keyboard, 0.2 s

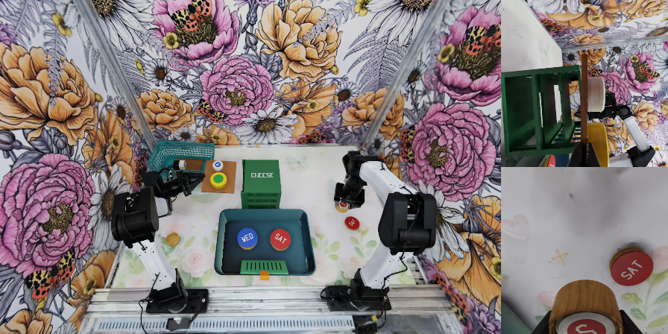R 360 783 450, 0 100 -3, 94 -1 -34, 50. L -208 709 541, 89 0 45, 5 -99 -10, 5. Camera 886, -1 77 64, 100 2 0

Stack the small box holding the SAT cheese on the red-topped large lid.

R> a18 r6 s7 x11 L> d8 r7 s2 x5
